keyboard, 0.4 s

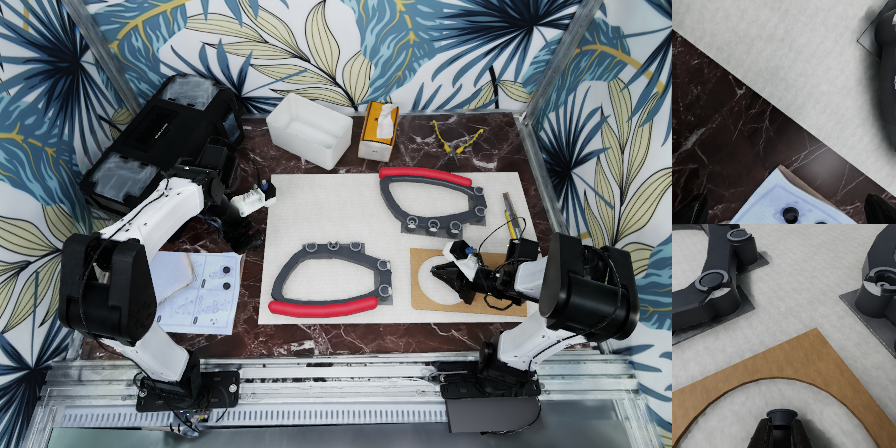R 236 867 363, -76 49 42, 50 4 86, 13. L -210 793 429, 20 97 13, 61 -2 -79, 92. Camera 887, -1 87 49, 100 1 0

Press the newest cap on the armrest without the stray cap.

R> f2 s1 x7 L> r1
